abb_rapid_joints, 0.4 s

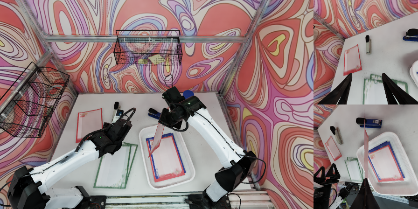R joints 33 94 103 -75 -8 52, 298 -86 255, 27 34 -90, -25 -88 -40, 1. L joints -43 77 58 -33 -47 -15, 323 172 197, 80 25 -55, 2 -92 -40, 66. Camera -99 -41 883, 64 -1 -77, -1 -100 0
T_ROB_R: MoveAbsJ [32.7,94.2,103.0,-75.2,-7.8,51.8], vmax, fine, tool0;
T_ROB_R: g_MoveTo 0.7;
T_ROB_L: MoveAbsJ [-43.2,76.9,58.1,-33.4,-46.9,-14.6], vmax, fine, tool0;
T_ROB_L: g_MoveTo 66.4;

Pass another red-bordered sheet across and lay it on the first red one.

T_ROB_R: MoveAbsJ [34.4,97.9,107.0,-74.3,-1.4,66.9], vmax, fine, tool0;
T_ROB_R: g_MoveTo 0.0;
T_ROB_L: MoveAbsJ [-66.0,79.2,73.3,-58.1,-51.9,-26.4], vmax, fine, tool0;
T_ROB_L: g_MoveTo 67.3;
